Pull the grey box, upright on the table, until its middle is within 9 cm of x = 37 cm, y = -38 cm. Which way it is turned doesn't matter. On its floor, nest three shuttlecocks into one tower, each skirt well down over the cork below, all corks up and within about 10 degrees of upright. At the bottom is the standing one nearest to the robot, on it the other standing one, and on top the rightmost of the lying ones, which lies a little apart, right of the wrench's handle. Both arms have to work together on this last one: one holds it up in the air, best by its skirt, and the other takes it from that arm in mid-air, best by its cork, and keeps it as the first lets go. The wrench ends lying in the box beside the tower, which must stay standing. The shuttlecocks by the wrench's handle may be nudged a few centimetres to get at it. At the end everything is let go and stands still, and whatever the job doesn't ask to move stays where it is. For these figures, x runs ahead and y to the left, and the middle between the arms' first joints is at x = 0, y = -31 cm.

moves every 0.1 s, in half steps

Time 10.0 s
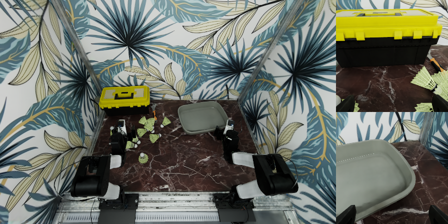C552 R597696374522534591597498477091 L439692374497525597600503502091

R480500503494496500460 L483502500486500500460
R463500506489492500460 L466504498475502500460
R438498512482488499478 L449500498460504501478
R427486518479486499500 L442494499453506499500
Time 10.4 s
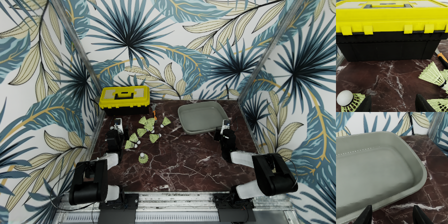C552 R590698375517541590599496484050 L432691374495535593600503504051

R423482520477488500500 L448508494443510498500
R427488515473490499500 L452526484436512497500
R429498510470490499500 L456538474432514495500
R429506507466490498500 L456540471431514494500
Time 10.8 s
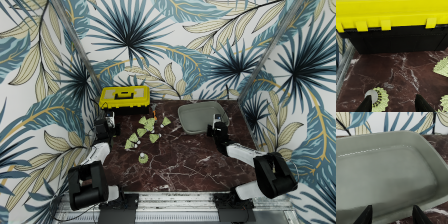C552 R576694379507550586600495494050 L420689376496557582600504502050

R429514504465490496500 L456542471429514493500
R428520503462490496500 L456540468429514493500
R428518503463488495500 L467534465439512494500
R428516503463488495500 L477528464448510494500
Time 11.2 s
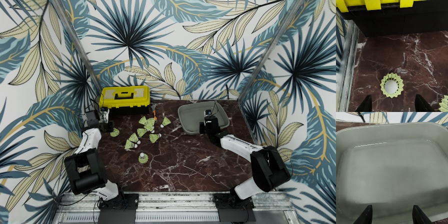C552 R563694381502563578600493504050 L411693375499578563600503498050

R425514503463486498500 L494524463463508492500
R422514500463486498500 L501516473476506493500
R421514498463484498500 L504510479486504495500
R419514497462484496500 L503502489493504496500
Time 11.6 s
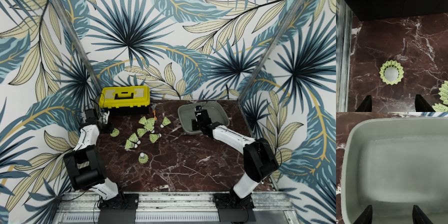C552 R550694384496573568599493513050 L411696372502585553600501496050

R424514496462484496500 L500498497
R432516493465486496500 L500496500
R449516487470490496500 L499496501
R460516484473492496500
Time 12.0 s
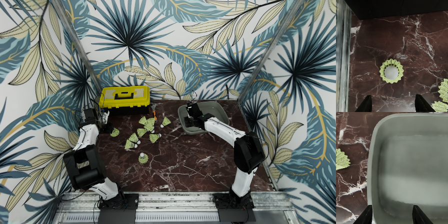C552 R538695386492582557597495522050 L411695371503586552600500495050

R466514486477494498500
R469510492480494497500
R472508492482494499500
R474506492484496499500
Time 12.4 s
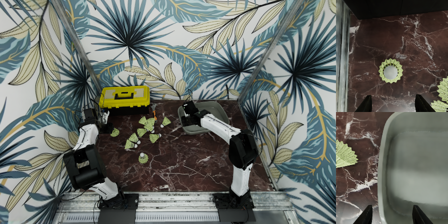C552 R534696386490586550597496525050 L411696371504586552600499494050

R480506492487496499500
R481506490489496497500
R480506492490496499500
R477504495490496499500
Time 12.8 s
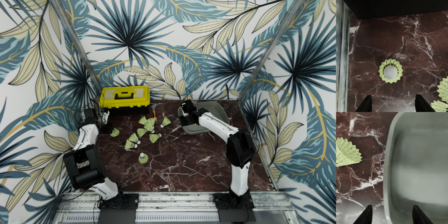C552 R532696386489588547596497527050 L411696371504586552600499494050

R482504496490498499500
R487504496493498499500
R493506493493500499500
R496506493
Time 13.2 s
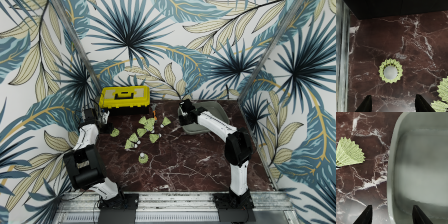C552 R530696386489589545596497528050 L411695371504586552600499494050

R494504494
R493504496
R494502497
R497502497
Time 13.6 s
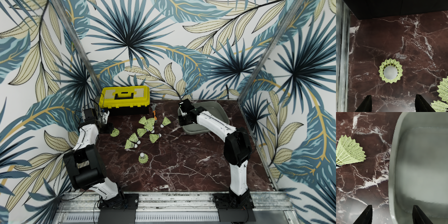C552 R530696385489589544596497528050 L411695371504586552600499494050

hold
hold
hold
hold
R497516506 L500516508
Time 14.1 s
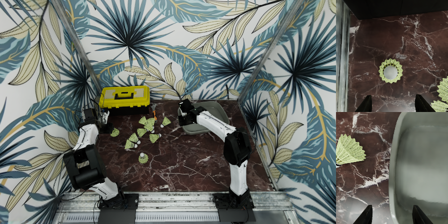C552 R530697385490590543596498528050 L411696371504586552600499494050

R497532511 L499530518
R495546517 L499546524
R495556520 L502554527
R497560520 L502556527
